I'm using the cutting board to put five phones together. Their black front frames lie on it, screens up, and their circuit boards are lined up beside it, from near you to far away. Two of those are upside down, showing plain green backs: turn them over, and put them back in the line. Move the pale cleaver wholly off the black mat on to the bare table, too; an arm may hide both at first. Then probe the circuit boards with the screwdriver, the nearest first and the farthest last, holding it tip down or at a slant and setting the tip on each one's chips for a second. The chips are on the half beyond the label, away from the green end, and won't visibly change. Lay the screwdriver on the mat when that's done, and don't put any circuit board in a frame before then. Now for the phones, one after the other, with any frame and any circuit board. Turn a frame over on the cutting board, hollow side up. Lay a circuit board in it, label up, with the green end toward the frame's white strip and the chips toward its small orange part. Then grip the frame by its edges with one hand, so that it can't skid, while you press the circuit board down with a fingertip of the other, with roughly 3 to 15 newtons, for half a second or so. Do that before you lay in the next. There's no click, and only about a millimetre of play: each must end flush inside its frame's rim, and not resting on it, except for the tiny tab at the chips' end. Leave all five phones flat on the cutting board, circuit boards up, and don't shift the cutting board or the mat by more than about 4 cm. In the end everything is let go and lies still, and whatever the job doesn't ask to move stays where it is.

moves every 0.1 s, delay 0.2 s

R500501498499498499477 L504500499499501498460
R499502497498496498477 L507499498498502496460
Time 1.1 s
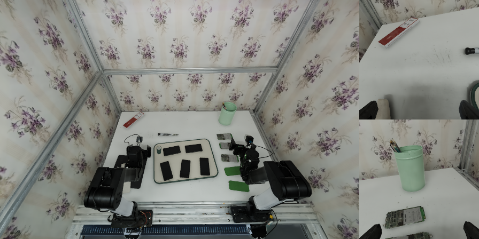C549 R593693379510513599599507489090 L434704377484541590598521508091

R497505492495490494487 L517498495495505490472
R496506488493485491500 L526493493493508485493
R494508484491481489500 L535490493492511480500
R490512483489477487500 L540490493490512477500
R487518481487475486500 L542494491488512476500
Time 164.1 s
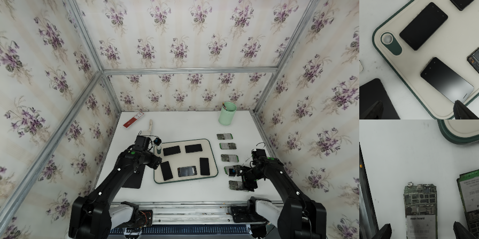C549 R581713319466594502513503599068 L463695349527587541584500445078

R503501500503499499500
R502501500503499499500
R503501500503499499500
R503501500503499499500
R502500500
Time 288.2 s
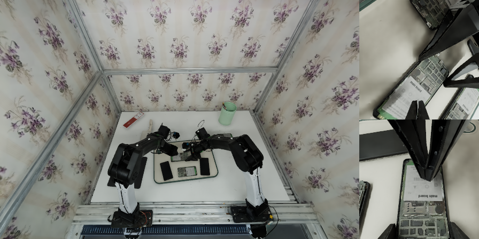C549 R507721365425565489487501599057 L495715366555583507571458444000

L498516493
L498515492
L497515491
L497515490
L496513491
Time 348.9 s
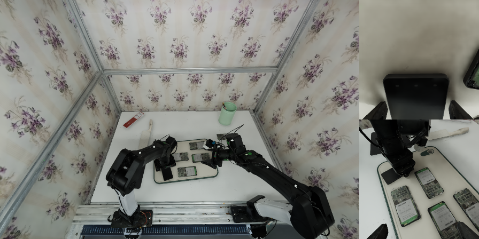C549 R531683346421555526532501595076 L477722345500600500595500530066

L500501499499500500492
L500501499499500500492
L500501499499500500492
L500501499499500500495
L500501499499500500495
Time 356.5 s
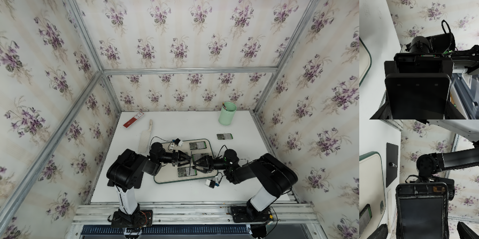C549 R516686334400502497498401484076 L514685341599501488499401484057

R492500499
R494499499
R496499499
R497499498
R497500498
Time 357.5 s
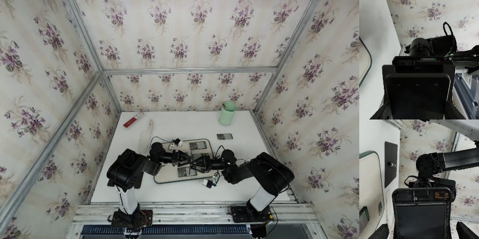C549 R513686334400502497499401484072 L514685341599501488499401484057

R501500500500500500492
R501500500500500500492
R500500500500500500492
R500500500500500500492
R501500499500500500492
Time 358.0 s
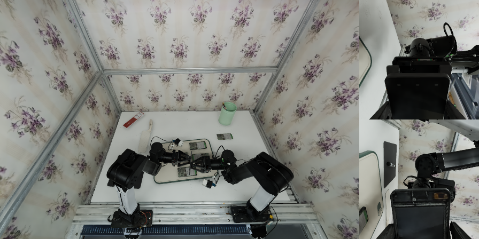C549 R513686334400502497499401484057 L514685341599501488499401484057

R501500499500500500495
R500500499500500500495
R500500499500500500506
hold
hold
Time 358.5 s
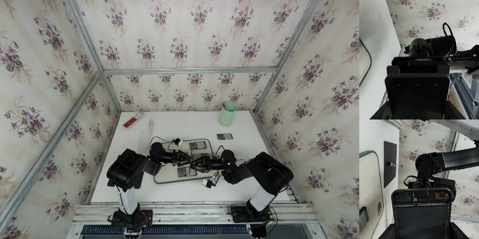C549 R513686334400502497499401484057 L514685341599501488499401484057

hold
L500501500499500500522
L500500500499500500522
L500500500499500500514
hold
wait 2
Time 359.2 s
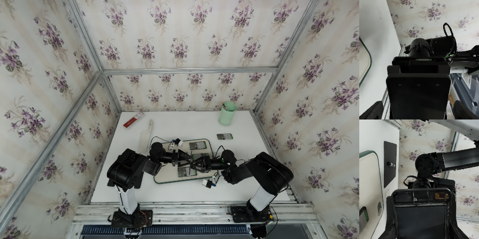C549 R513686334400502497499401484057 L514685341599501488499401485078

L496499500
L492499501
R499501501499501499500 L478497502501500501500
R497502501497502497500 L464496503502500502500
R497502501497503497500 L466496500502501503500
R492505502493506494500 L468499493505502508500
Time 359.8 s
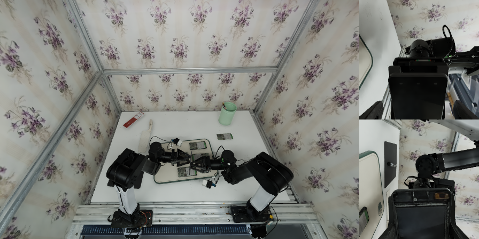C549 R512687334400502498498401485057 L510685344599501490500401485078

R488509504489510490500 L470506489506503514500
R484514505485513487500 L463509490508502519500
R483515509482516484500 L452514491510501524500
R483518513480518483500 L442517488511500528500
R484518514480520482500 L434515483513499533500
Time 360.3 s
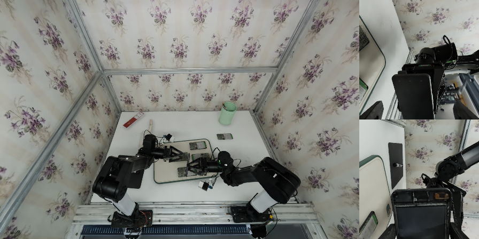C549 R507688332401512505488401497057 L501684348599511493509404475078

R485520513479520482500 L427512479516500536500
R485520513479520482500 L423509475517501539500
R486519513479520482500 L423508471517503540500
R486517512480520482500 L427508469515504539500
R487518511480519482500 L438509469512505535500
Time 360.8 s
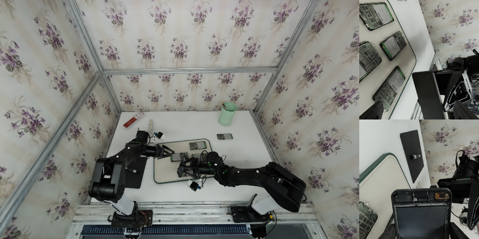C549 R500693334407532518472406521057 L485688352593536505536414464078

R488520509479519482500 L451511472508506530500
R489524509478519481500 L455511479508504527500
R489526507478519481500 L454508486510502526500
R489525505478519481500 L453505490511501526500
R490524504479519481500 L454505490511501525500
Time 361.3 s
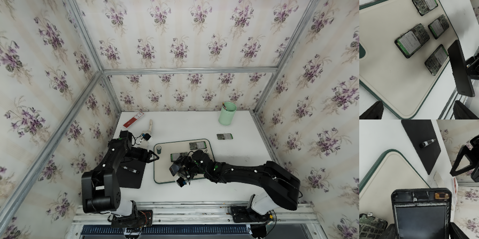C549 R492697337422556527462422550057 L459692349568571518568447450078

R490521503479519481500 L455507490510500525500
R491519503479518481500 L455509490510500524500
R492518502478518481500 L457510491510500524500
R493518500478518480500 L458509493510500523500
R495521498478518480500 L467507494508500519500
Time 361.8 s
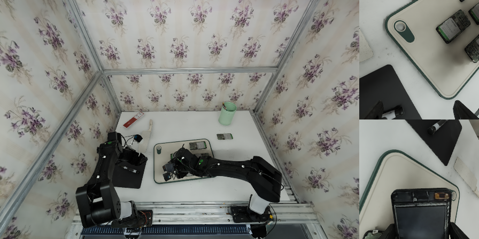C549 R484701339439575527463443573057 L441694349543584534582480446078

R496523496478517479500 L476505495506501514500
R497528495477517479500 L488504495503502509500
R498530495477517479500 L495503494501502505500
R499530493477517479500 L499503492
R499527491477517479500 L502502491
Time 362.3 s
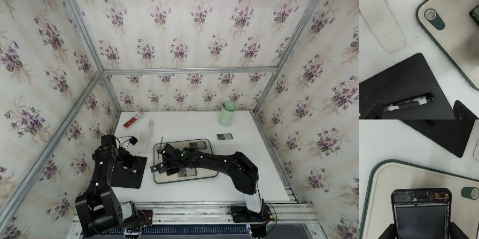C549 R477705341457588520470466589057 L432695350528587541584499446078

R501523489478515480500 L503502491
R503519488479513482500 L503502491
R510516486482509485500 L503502492
R514514485486506487500 L502502494
R516511486489503490500 L502502495
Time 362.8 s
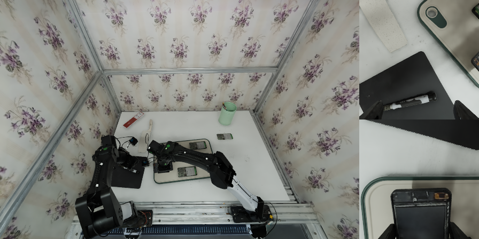C549 R470711343474596508485488598057 L431695350526587542584501445078

R513509489492501493500 L502501496
R509508491493500495500 L502501497
R507507493494500496500
R506513494494500496500
R505517495496500497500
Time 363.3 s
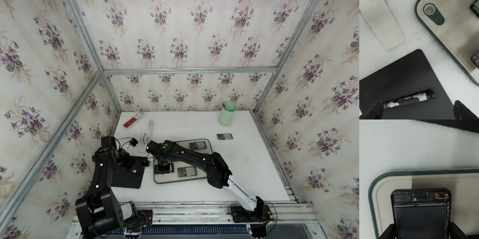C549 R472713340481598503488495599057 L432696348527587541583500445078

R504517497497500498500
R503516498
R501513500
R500513501
R500515500
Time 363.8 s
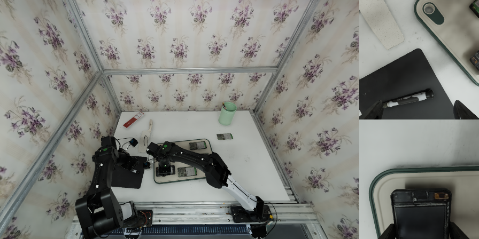C549 R473717339484599499488499599057 L432696348527588540584500445078

R501515500
R500511501
R500509500
R500506500
R501507500
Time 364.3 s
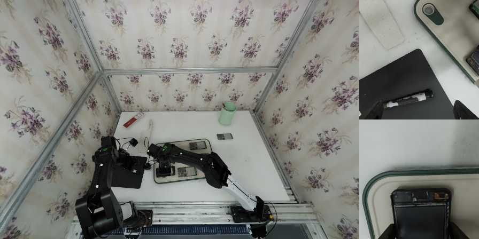C549 R473720339484599499489499599057 L432696348527587540583499445078

R501507500
R502507500499499499522
R502506500499499499522
R502505500499499499514
R502505499
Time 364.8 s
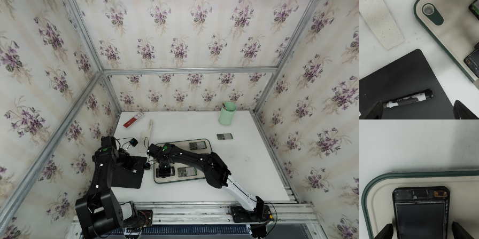C549 R473720339483599499489499599071 L432696348527587540583499445078

R501503499
hold
hold
hold
hold
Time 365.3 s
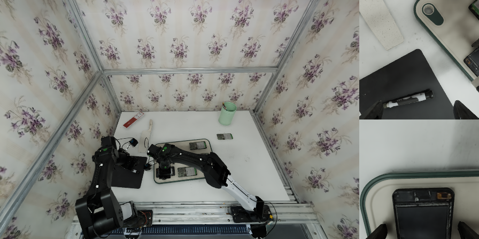C549 R473721338484599498488500599078 L432696348527587540583499445078

hold
R500489501
R500480501
R501464502
R503452501
R516462508500501501495
R532479514499501499495
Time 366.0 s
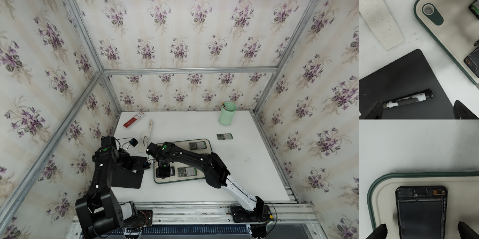C549 R472713339482598499487499599078 L432696348527587540583499445078

R546492521498502498492
R542484530501502503494
R534474533504501508500
R518470524505500510500
R517472521505499510500
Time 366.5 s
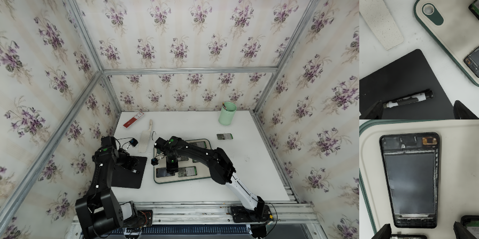C549 R487716344490599493490506599068 L432696348527587540583499445078

R521477522505499509500
R529481524504499508500
R523479523504500507500
R523478525505500508500
R524479523505499507500
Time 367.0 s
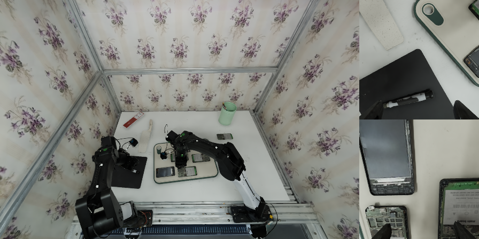C549 R500715354485599494492505600068 L432696348527587540583499445078

R530480523504499507500
R523479520504499506500
R526479522504499507500
R527480522504499507500
R532481523504499506500
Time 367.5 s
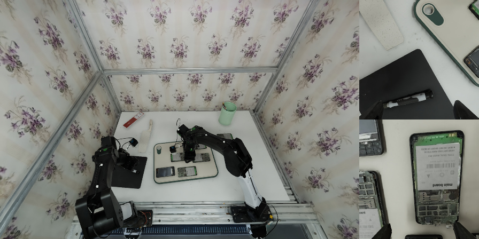C549 R510715362482598495493503600068 L432696348527587541583500445078

R525480520504499506500
R526481520504499506500
R527481519504498506500
R532482521504499506500
R525481518504499505500
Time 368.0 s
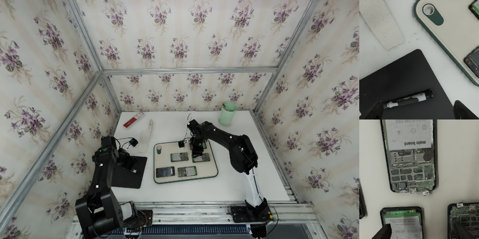C549 R522715369479598495493504600068 L432696348527587541583500445078

R527481519504499504500
R527481519504499504500
R532481521504499505500
R526481518503499504500
R528482519503499504500
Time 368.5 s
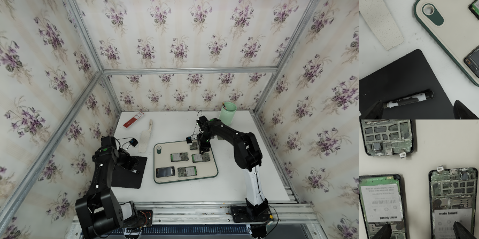C549 R534715377476597496494503600068 L432696348527587541583500445078

R527484519502499504500
R532488520501499503500
R527492515
R529495515499499502500
R530495514498499502500
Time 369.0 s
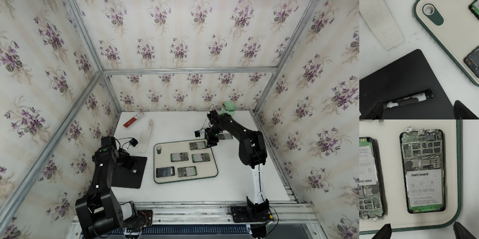C549 R547712387472596500495498600068 L432696348527587541583500445078

R534494518499499503500
R527494512
R529494512
R529494512498499502500
R532494517498499503500
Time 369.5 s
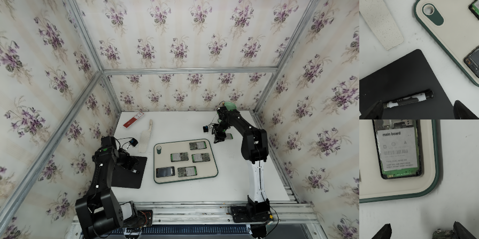C549 R559712395471596501496498600068 L432696348527587541583500445078

R527495510497499503500
R527496507497500502500
R522495504496499502500
R520494505497499502500
R517495504497499502500
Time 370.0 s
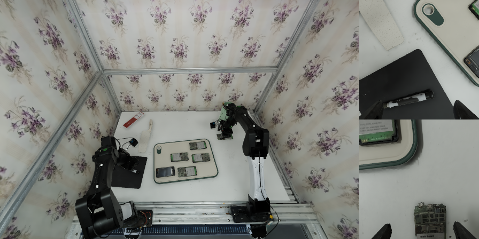C549 R570712402469595501497497600068 L432696348527587541583500445078

R518495500496500502500
R513495497496500502500
R509497496496500502500
R506499494496500502500
R506500496497500502500
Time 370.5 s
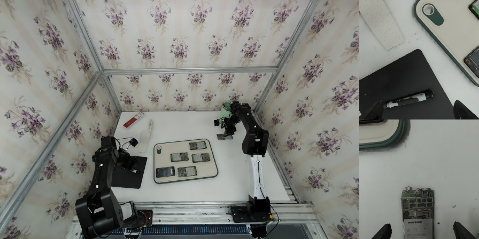C549 R576712407468595501496498600068 L432696348527587541583500445078

R508501497497501501500
R509500499
R508500499
R506498497
R504497495
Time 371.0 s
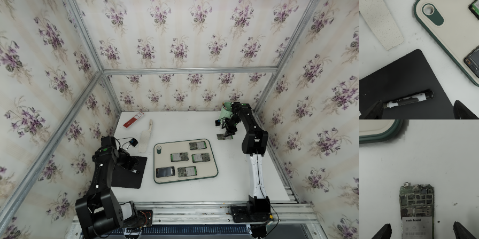C549 R578714408467595500495498600068 L432696348527587541583500445078

R503496495
R503495495
R503495495
R503495495
R502497496
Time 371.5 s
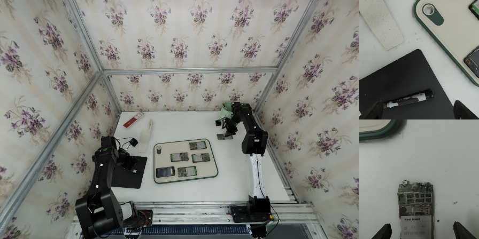C549 R579714408467594500495499600068 L432696348527587541583500445078

R501497497
R500497498
R499497500
R499498500
R500498501
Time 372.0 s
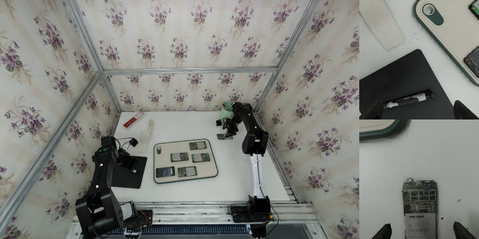C549 R579714407467594498496501600068 L432696348527587541583500445078

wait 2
R500503500
R500507500
R500514500
R501512503503500500500
R501508506505500500500
R501501508507500500500
R501496510507500500500
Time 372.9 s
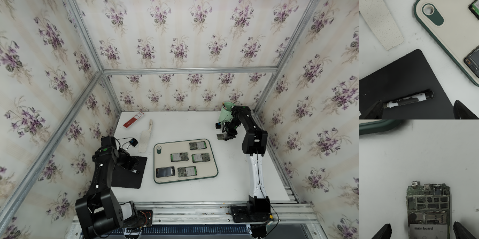C549 R579721404466594493496506600068 L432696348527587541583500445078

R501497509507500500500
R501499508506500500500
R501501505504500500500
R501501504504500499500
R501502504503500499500
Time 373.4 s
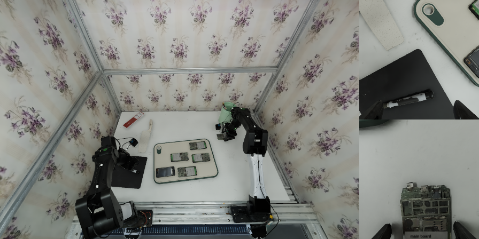C549 R579724405465594496496503600068 L432696348527587541583500445078

R501502502503499498500
R501502502
R502502501
R502502501
R502502501
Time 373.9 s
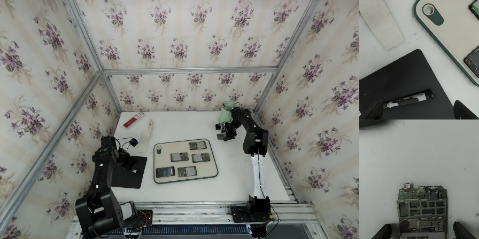C549 R579724406465594498496501600068 L432696348527587541583500445078

R502502501
R502501501500500498495
R502501500500500498495
R502501501500500499492
R502501501500500499492
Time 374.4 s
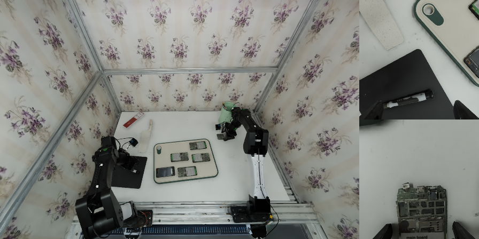C549 R579724406465594499496500600065 L432696348527587541583500445078

R501501501500500499492
R500501500500500499492
R500501501500500500492
R500501501500500500492
R500501501500500500492
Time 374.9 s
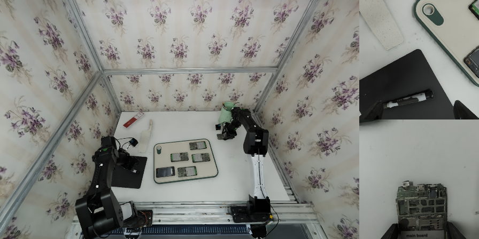C549 R580724406466594499496500600051 L432696348527587541583500445078

R500501501500500500495
R500501501500500500495
R500501501500500500506
hold
hold
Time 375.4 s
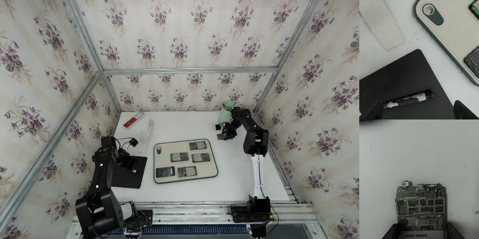C549 R580724406467594499496500600050 L432696348527587541583500445078

hold
R498501499
R498501499
R498502499
R498501499
R498501499
R499501499
R499501499
R499501498
R499501498
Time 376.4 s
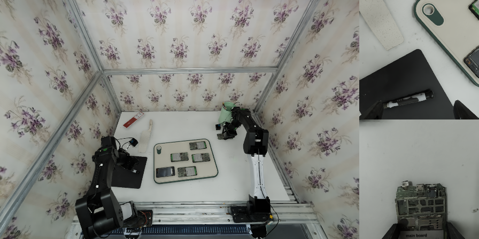C549 R580724407467594499496499600050 L432696348527587541583500445078

R499493499
R499485498
R500466499500500501500
R500448498501500501500
R500449497502500501500
R498459491501500501500
